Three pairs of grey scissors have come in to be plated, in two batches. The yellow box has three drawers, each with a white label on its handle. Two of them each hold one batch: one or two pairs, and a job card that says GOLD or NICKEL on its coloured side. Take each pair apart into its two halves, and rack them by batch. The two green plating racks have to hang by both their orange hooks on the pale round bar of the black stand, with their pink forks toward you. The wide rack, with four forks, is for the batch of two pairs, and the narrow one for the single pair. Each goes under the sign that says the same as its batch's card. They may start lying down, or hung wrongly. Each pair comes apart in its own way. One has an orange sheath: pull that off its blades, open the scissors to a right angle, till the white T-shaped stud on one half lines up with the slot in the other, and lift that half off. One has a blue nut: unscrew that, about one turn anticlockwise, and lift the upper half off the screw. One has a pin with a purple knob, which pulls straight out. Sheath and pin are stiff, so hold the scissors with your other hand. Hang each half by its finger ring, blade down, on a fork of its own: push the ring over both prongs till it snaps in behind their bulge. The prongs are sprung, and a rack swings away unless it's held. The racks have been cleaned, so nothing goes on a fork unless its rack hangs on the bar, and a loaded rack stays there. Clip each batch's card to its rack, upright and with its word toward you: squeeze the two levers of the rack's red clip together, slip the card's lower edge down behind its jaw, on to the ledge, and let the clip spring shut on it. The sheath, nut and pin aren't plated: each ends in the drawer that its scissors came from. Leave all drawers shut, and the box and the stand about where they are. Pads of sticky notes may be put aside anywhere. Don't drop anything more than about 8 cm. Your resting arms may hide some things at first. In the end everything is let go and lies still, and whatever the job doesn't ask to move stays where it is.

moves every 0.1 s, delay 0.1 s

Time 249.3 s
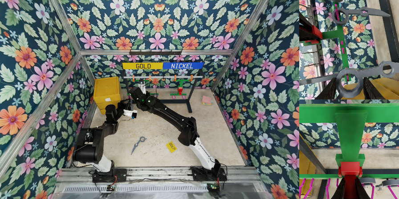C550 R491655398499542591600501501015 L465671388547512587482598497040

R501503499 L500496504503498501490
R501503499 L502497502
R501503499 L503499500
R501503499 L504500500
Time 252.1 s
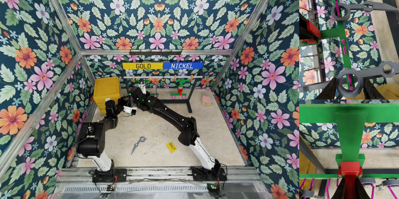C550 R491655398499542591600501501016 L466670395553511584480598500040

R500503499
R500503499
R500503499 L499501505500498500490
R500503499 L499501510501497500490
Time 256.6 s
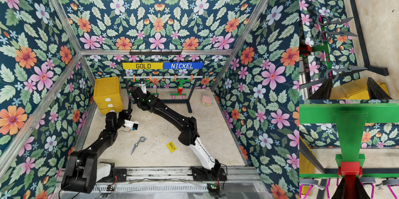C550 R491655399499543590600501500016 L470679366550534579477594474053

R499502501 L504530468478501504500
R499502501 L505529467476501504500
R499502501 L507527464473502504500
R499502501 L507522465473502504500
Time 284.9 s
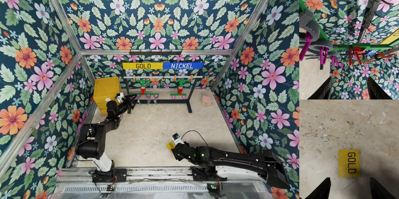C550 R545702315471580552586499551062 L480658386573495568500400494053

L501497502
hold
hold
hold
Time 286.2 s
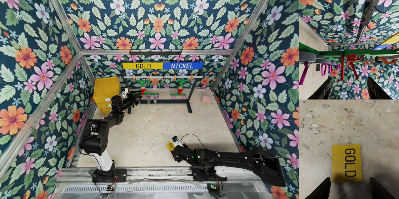C550 R546713315472580552586497551062 L488655392576495564499400493053

R493504501500497503500 L506505506497500500500
R494504501500497502500 L506505507497500500500
R496505500 L506505507
R496506499 L506504507
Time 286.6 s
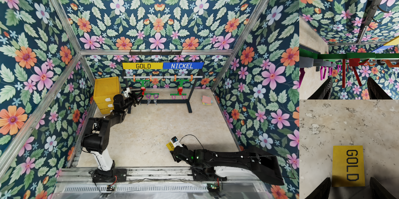C550 R545715316470579553586498551062 L491655394577495564499400494053

R496504499 L504505505497499501500
R497503499 L502505503497499501500
R499503499 L501505502497499501500
R500503499 L500505501
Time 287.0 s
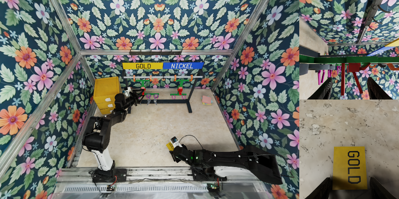C550 R544716316469579553586499551062 L492655395576496564500400494053

R500502498 L500504501
R500502498 L500504501
R500502498 L500504501
R501502498 L499503500
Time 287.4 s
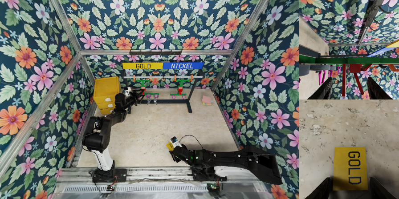C550 R544716316468579553585499552062 L492656396576497565500400495053

R501502498 L500503500
R501502498
R501502498
R502502498
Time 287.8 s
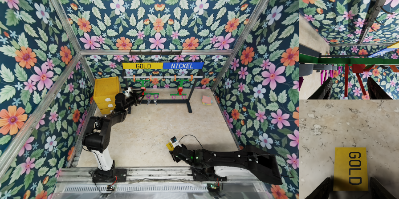C550 R544716316468579553585499553062 L492656396576498565500400496053

R502502498
R502502499
R502502499
R502502499
R502502499
R502502499
R502502499
R502502499499500499482 L500500500500500500460
R501501499499500499482 L500500500500500500460
R502501500500501499490 L500500500500500500471
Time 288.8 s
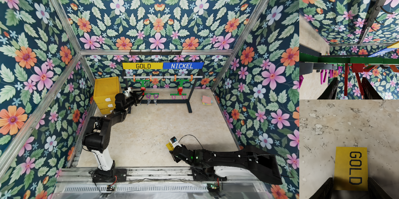C550 R543716316467579552585500553053 L492656396576497565500400496026

R502501500500501499494 L500501500499500500490
R502501500500501499494 L500501500499500499490
R502501500500501499494 L499501500499500499490
R502501500500501499504
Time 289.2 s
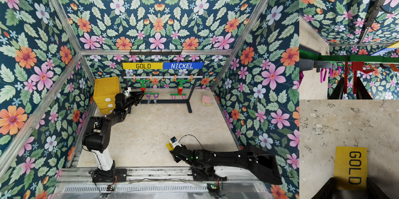C550 R543716316467579552584500554051 L492656396576497565500400495016

R502501500
R502501500
R502501501
R502501501
R503501501
R502501500
R502501500
R502487500 L500503499
R502473501 L500505499
R500460506504499498500 L500505499
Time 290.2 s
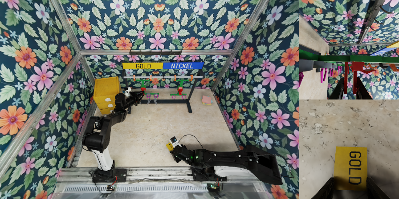C550 R544715315469580551584498553051 L492656396576497565500400495016

R492450512509497499500 L500504500
R487448516512496500500 L500504500
R488447521516494498500 L500504500
R488445525519492497500 L500504500
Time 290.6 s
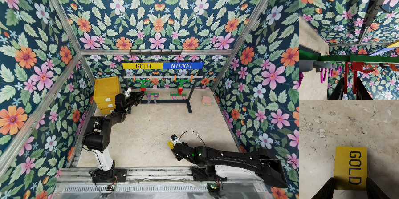C550 R545705316473581552582492556051 L492656396576496564500400495016

R487449524519493498500 L499504500
R486446526521492498500 L500504500
R487444528522492497500 L500504500
R487448526520493499500 L500504500
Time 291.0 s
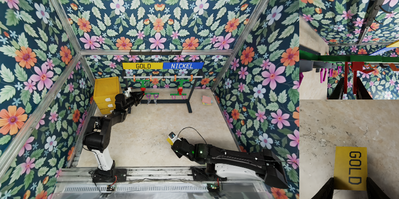C550 R544695321474577559575477562051 L492656396576496564499400495016

R486444527522492500500 L499504500
R486441528523491499500 L499504500
R487446525521493501500 L500504500
R485441527523492501500 L500504500
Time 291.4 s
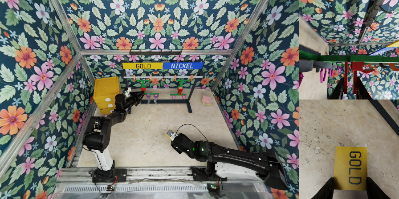C550 R542686326475571566566463565051 L492656396576496564499400495016

R485438528524491500500 L500504500
R485443525521493503500 L500504501
R482437527523492503500 L500503501
R481435529525491502500 L500503501
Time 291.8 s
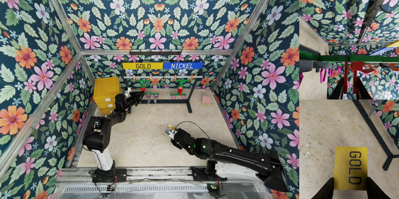C550 R541678331474564572555449565051 L492656396576496564499400495016

R483441525522493504500 L500503501
R481438527524492504500 L500503501
R479437529526491502500 L500503501
R475432534528490501500 L500503501
